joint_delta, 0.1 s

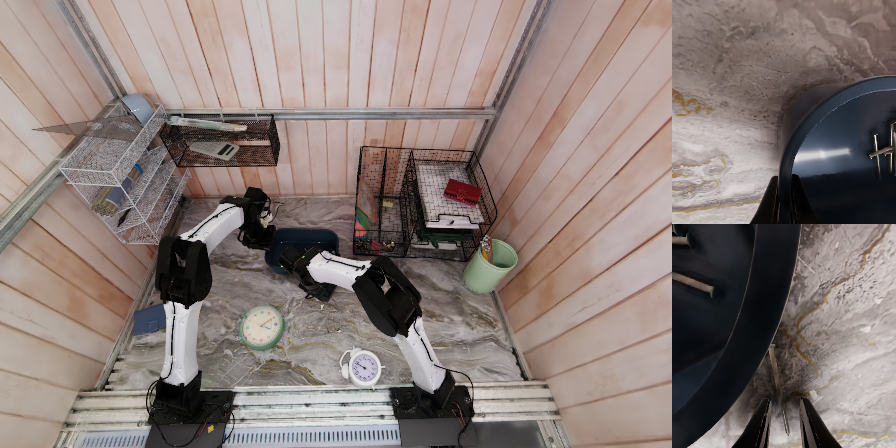R joints 48 124 90 -53 16 79, 313 -24 14, 23 -15 -96, -52 -86 1, 20. L joints -14 131 111 -60 9 -12, 461 161 54, 12 -18 -98, -6 -98 18, 5. Camera -119 -63 882, 63 -1 -77, -2 -100 -1

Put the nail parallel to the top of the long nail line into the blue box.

R499529485542496499501 L497502499495495493495
